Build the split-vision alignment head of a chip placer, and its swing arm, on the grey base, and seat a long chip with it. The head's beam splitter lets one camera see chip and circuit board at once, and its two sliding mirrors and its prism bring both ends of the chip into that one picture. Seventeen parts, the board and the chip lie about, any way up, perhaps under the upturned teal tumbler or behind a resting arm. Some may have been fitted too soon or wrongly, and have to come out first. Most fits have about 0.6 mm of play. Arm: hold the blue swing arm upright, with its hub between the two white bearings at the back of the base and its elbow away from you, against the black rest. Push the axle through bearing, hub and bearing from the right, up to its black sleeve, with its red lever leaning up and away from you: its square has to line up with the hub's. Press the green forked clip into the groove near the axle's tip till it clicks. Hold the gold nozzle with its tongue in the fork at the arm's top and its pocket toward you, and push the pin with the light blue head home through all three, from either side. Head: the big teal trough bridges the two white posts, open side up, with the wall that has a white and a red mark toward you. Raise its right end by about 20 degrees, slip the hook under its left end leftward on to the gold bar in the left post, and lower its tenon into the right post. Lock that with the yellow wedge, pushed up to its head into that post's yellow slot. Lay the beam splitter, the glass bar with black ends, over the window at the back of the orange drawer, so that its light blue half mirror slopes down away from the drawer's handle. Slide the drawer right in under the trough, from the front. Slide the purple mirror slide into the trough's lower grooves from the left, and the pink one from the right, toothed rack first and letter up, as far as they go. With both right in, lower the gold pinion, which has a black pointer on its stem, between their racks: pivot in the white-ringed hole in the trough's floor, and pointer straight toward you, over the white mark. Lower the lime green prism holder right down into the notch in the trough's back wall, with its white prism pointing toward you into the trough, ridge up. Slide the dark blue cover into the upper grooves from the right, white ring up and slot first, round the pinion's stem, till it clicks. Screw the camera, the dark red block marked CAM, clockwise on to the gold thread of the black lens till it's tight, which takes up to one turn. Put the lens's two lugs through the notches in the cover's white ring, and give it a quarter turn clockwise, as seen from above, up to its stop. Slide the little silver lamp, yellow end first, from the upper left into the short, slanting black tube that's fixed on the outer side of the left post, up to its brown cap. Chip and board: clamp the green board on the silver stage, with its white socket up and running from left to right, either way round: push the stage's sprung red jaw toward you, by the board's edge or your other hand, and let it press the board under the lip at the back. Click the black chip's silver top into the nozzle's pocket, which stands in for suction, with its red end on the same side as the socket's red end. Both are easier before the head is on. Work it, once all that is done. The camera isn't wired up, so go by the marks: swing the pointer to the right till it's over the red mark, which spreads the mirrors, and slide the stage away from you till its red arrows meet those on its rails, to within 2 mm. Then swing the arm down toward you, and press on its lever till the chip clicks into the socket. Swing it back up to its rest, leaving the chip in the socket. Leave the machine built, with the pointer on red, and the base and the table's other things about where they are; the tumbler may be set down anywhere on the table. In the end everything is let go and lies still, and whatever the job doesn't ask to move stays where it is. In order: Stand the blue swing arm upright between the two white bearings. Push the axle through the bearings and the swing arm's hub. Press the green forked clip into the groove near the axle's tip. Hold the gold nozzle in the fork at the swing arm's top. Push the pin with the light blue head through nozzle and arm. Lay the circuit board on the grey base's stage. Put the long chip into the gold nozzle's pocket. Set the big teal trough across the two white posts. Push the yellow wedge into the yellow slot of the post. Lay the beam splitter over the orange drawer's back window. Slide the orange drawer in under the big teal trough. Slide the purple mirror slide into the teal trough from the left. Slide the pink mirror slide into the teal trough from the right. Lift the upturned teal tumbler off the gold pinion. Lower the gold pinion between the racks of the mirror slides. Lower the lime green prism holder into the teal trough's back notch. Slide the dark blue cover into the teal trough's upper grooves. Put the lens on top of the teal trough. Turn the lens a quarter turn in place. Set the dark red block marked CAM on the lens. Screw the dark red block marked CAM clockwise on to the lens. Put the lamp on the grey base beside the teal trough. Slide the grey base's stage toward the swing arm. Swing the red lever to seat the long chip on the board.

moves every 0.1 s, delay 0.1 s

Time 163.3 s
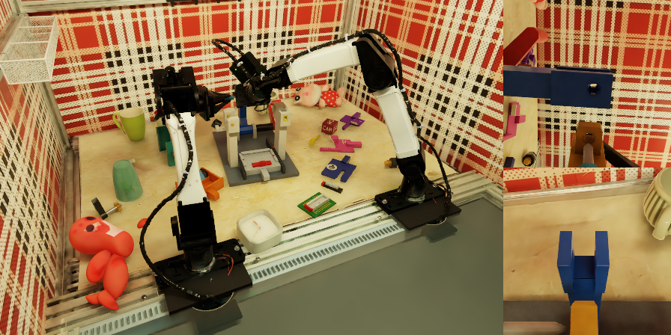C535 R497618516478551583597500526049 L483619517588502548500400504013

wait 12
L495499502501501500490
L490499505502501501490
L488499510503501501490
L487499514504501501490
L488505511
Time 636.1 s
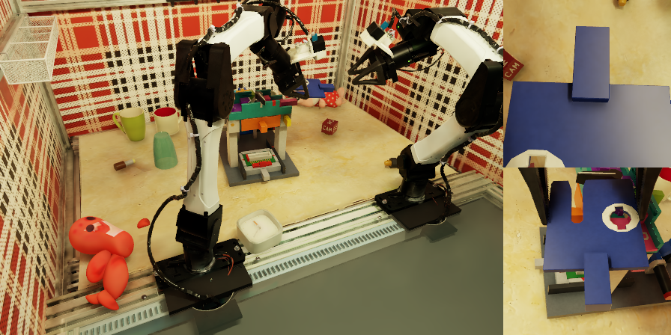C535 R567584469411545505494478597036 L537592472565573523508524403081

L501493493499502498490
L500496495
L500497497
L499496498
L499496499
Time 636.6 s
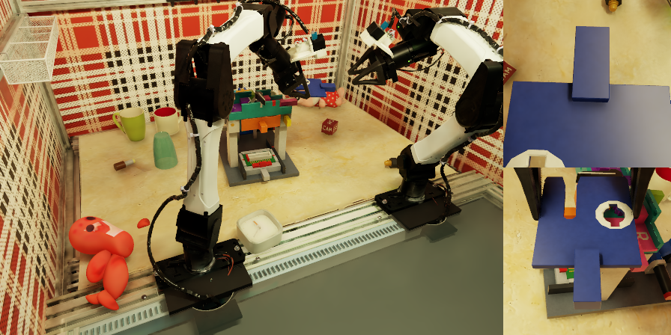C535 R567584469411545505494478597036 L537591470566572520507521403081

L499497499
L499496500
L500497500
L500497500
L500497500
L500497500
L500497500
L500497500
L500497500
L500498500
hold
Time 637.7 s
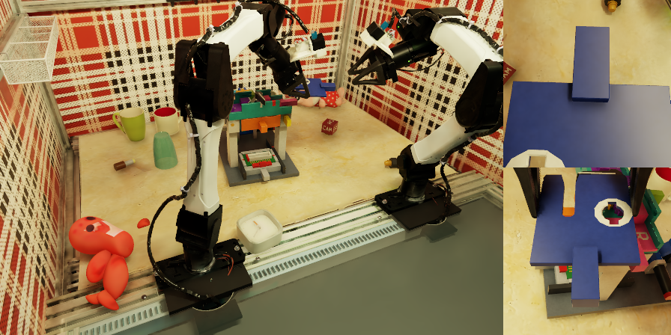C535 R567584469411545505494478597036 L537591470566572521507522403081

hold
hold
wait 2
R494502500500499500500
R489505501
R484508502
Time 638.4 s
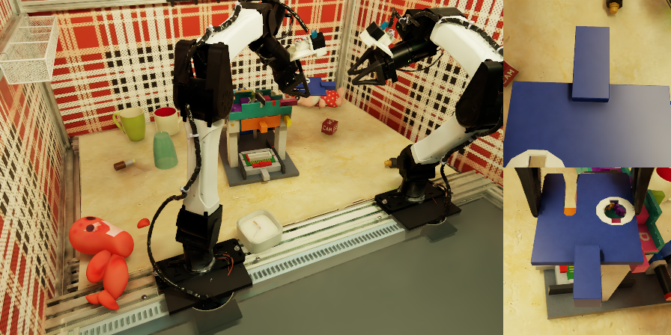C535 R566584469411545503493479597036 L537590470567571521507523403081

R483508506
R483507509502503499500
R483507512502505499500
R488505514503505499500
R489504514503506499500
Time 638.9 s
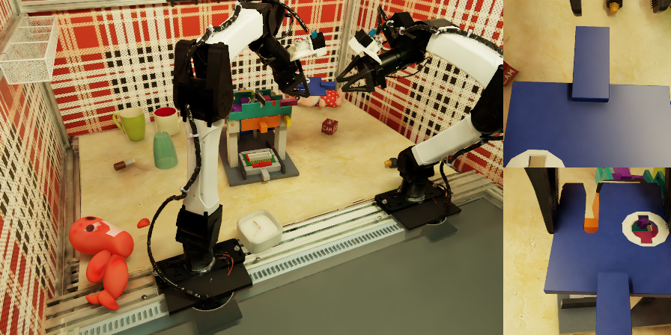C535 R559588466410545498488481598036 L537590470567571521507523403081

R490502513504506500500
R490503510504505499500
R491502509503504500500
R491501509503503500500 L502499500
R491502508502503500500 L504498499
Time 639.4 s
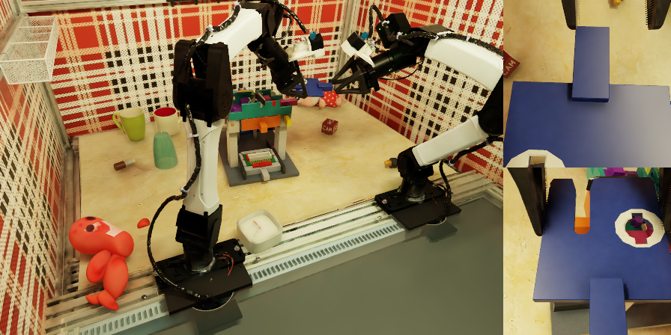C535 R556590468411545501491480598036 L535591471564573523509522403081

R490503507502502500500 L505498499500502498490
R490502506502502501500 L506497498500502497490
R492501506503501501500 L508496498500503497490
R494499505503501501500 L509495499501503496490
R494497505503500502500 L509494499501503496490
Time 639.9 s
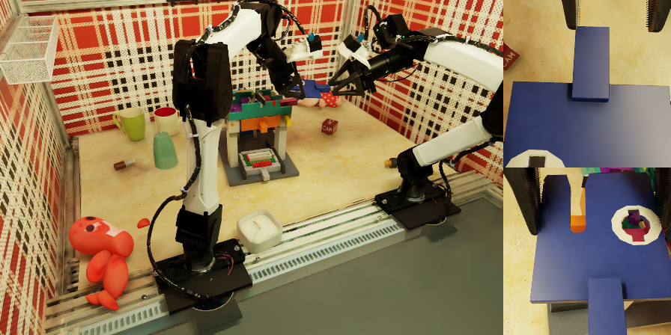C535 R554591468411546503493481598036 L534592471563574523509521403081

R494498505503500502500 L509494499501503496490
R494498505503500502500 L508494499501503496490
R495498504503500502500 L508495499501503496490
R495497504503500501500 L509494498501503496490
R495498504503499501500 L509494498501503496490
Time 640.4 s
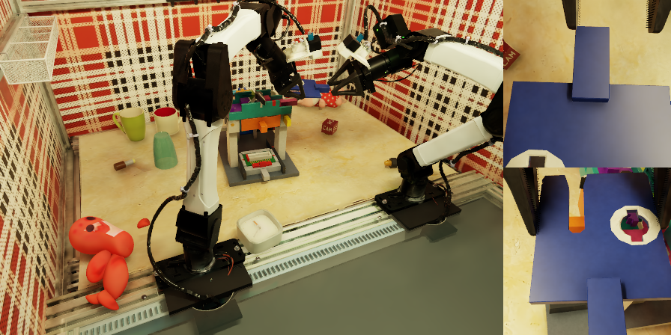C535 R554591469411546503494480598036 L534592471563574523510521403081

R495498504503499501500 L509495498501503496490
R495497504503499501500 L509495498501503496490
R495497504503499501500 L509494498501503496490
R496497504503499501500 L509494498501504496490
R496497504503499501500 L509494498501504496490
R495497504503499501500 L509494498501503496490
R495497504503499501500 L509494498501503496490
R500495504503500501505 L509494498501503496490
R504494505503500501505 L509494498501503496490
R505493505503500501500 L509495498501504497490
R506492504503500501507 L509495497501504497490
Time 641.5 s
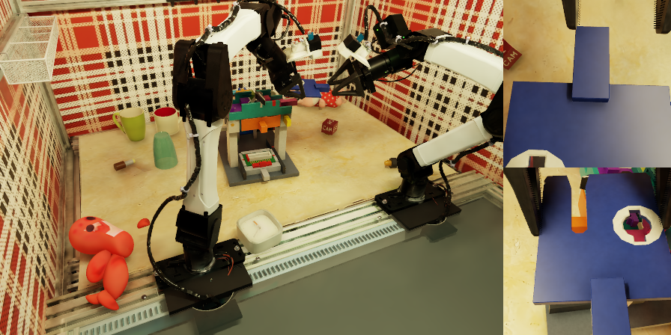C535 R555590469411545503494480598041 L534591471564573524510523403081

R507493503502500500507 L507497496500503497490
R508493503 L505498495499503498490
R507493502 L497503499
R507491500503499501507 L482509507498494507490
R507490499503499501507 L478511510498491508490
